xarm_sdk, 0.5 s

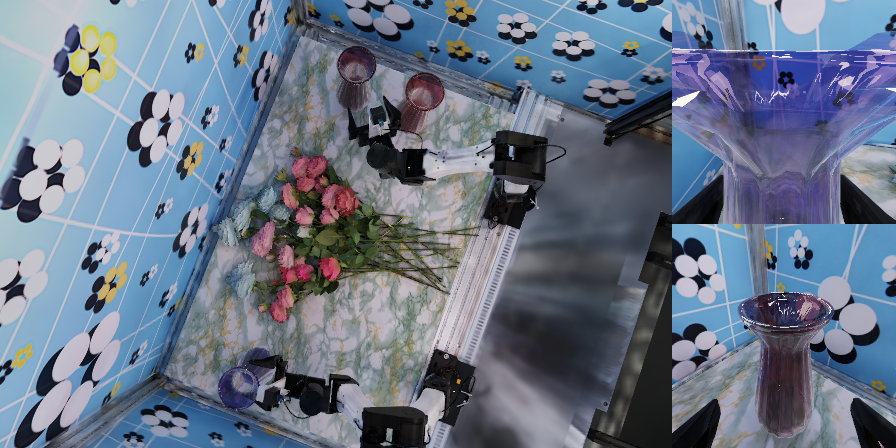R 463 -334 177, 61 -78 -14, -78 -62 2, 92. L 495 430 136, 98 20 -1, 20 -98 1, 78. Camera 405 40 1210, 2 -6 -100, -93 -36 0
right.set_servo_cartesian([462.7, -334.2, 177.4, 173.6, -81.8, -45.1])
right.set_gripper_position(842)
left.set_servo_cartesian([494.9, 430.2, 136.0, 156.3, -89.2, 35.3])
left.set_gripper_position(717)

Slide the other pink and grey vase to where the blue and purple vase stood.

right.set_servo_cartesian([492.6, -373.3, 175.9, 171.5, -84.3, -43.2])
right.set_gripper_position(847)
left.set_servo_cartesian([490.4, 429.3, 135.5, 161.6, -88.9, 29.8])
left.set_gripper_position(847)
